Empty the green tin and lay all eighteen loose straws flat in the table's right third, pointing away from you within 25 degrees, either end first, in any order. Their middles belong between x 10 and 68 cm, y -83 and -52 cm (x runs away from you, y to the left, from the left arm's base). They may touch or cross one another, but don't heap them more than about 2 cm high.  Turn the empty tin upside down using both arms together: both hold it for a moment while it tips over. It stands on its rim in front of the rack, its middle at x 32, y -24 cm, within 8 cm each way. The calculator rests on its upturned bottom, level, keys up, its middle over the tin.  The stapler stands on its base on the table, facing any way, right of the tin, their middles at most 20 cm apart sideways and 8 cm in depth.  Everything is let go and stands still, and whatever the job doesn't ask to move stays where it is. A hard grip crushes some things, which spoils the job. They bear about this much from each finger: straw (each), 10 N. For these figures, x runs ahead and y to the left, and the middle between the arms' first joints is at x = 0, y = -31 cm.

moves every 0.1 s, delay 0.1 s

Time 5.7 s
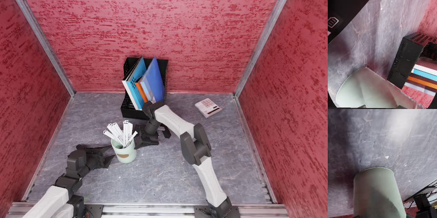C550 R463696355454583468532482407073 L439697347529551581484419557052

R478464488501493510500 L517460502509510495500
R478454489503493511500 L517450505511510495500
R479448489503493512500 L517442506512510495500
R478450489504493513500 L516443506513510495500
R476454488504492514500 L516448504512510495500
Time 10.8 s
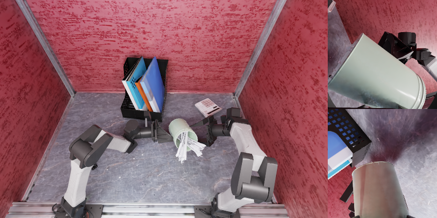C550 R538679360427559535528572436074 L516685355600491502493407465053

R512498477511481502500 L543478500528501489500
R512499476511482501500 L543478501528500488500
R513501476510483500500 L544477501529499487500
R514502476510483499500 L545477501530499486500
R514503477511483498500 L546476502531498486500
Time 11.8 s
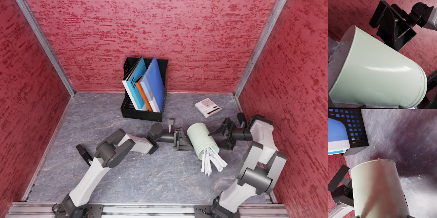C550 R563685354429558540553581477074 L543697349598491482481432429053

R512508480517490497500 L543464498541499484500
R505507478519492500500 L535462495542499484500
R499508477522494502500 L529460492543500484500
R494504475524495502500 L524456489543500484500
R491500476525496503500 L521451489543501483500
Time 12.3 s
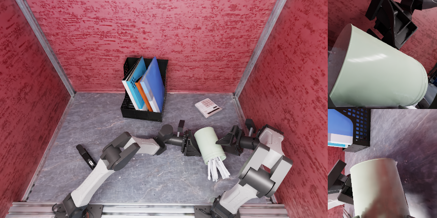C550 R570690347429550550558582500074 L551704346597499476478456413053

R489494479524497504500 L518444488541501483500
R487490481523497506500 L516439487538501484500
R487487483520498506500 L515435486535501484500
R488487485518499506500 L516433484532502484500
R489489487512499506500 L516434484527503483500
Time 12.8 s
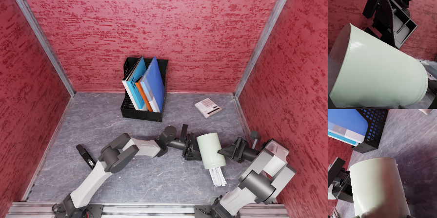C550 R570691340429536560558579522074 L551705344597506475476482405053

R490491490508500506500 L516434482523504483500
R490492493504499506500 L516436484519504483500
R489494495501499506500 L516438484517504483500
R489494495499499506500 L516438485515504483500
R489494495498499506500 L516438485514504484500
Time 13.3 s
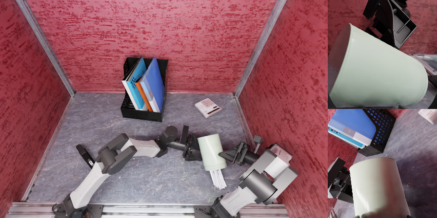C550 R571690339429530563558576528074 L552704344597508476477490403053

R489494495498499507500 L515438485514504484500
R489494495497500507500 L515438485514504484500
R489494495497500507500 L515438485513505484500
R489494495497500507500 L515438485513505484500
R489494495497499507500 L516438485513505483500
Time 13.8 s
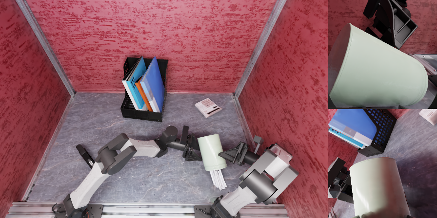C550 R571690339429530564558576529074 L552704344597508476477490403053

R489494495497499507500 L516438485513505483500
R489494495497500507500 L516438485513505483500
R489494495497500506500 L516438485513505483500
R489494495496499506500 L516438485513505483500
R490495502496500507500 L515439489513505484500
R491495509496500508500 L514441492512505485500
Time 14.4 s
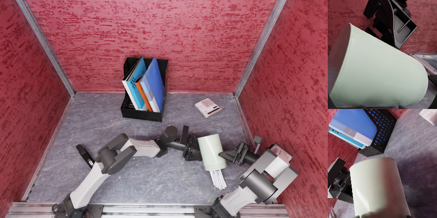C550 R571690339429530564558576529074 L552704344597508476477490403053

R491495521495499509500 L514442502512504485500
R491495532496497510500 L513442511511505485500
R490493542496496510500 L514442521512504485500
R490493546497495510500 L516444526512505485500
R489497545496493509500 L517449526512506485500
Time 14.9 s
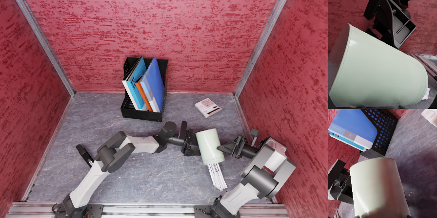C550 R570690350425527560552580529074 L550703354598510481482488402053

R487499544495492509500 L517452526511506486500
R485499542494492509500 L516454524511506486500
R483498540494492509500 L516454522511506487500
R482497538495491509500 L516454521511506487500
R481497537495491510500 L517455520511506487500
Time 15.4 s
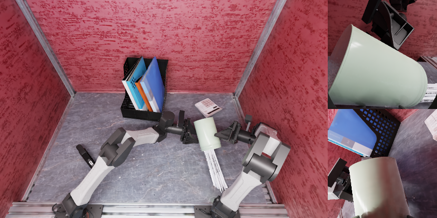C550 R570691368419526553547583532074 L549703371598509485486487402053

R480498533496491509500 L518453516512506487500
R480498528496492507500 L518452511513507487500
R480497515496493506500 L518452499513507487500
R480497505496495506500 L519453489513508488500
R480499498495495505500 L519455483512508488500
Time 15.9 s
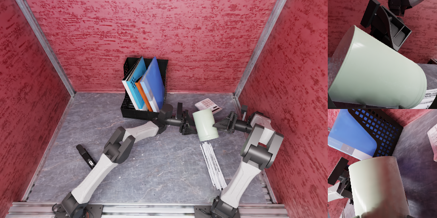C550 R569691380416523549543583535074 L549702382599507488488489401053

R481499497495496505500 L520456481512508488500
R481499497495496505500 L520456481512508488500
R481499497495496505500 L520456482512508488500
R481499497495496505500 L520456482513508488500
R481499497496496505500 L520456482513508488500
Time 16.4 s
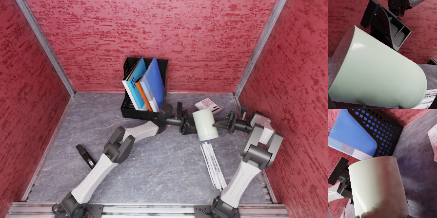C550 R569691380416523549542584534074 L549702382599507487488488401053

R478498493491496506500 L517454479509508489500
R476496490485496507500 L514453476504508490500
R471492484478496508500 L508450470497507493500
R466487479472497508500 L502447466492507495500
R462481476469497509500 L497442464488506497500
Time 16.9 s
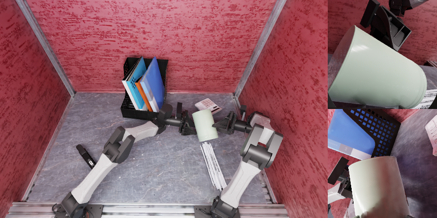C550 R568692378415528546542588524074 L547703379599509486488476404053

R461474474468498510500 L494436464487507497500
R461470472467499510500 L493433465487507497500
R461469472467500510500 L492434466486507498500
R461470472467500510500 L491438467486507499500
R461471472467500510500 L490442468485507500500
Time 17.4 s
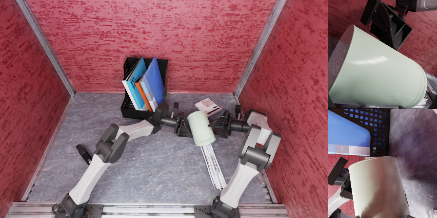C550 R560686371414535538536593494074 L539696369597512480490446416053

R456471472469499511500 L483446467487508501500
R452470472471499511500 L478449467489509502500
R443471471479495512500 L467452468497509501500
R437471472487491512500 L460456470505509499500
R436476476499488511500 L460461475516508495500
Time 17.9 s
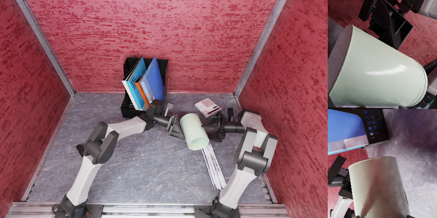C550 R546681363411538526530590469074 L524688359594517470492426434053

R440480481509486511500 L463464484526507492500
R445484486516485509500 L470468491533506489500
R449487490521484507500 L474469495538505488500
R452490492523483505500 L478471497541505486500
R455492493525483504500 L481471500543506485500
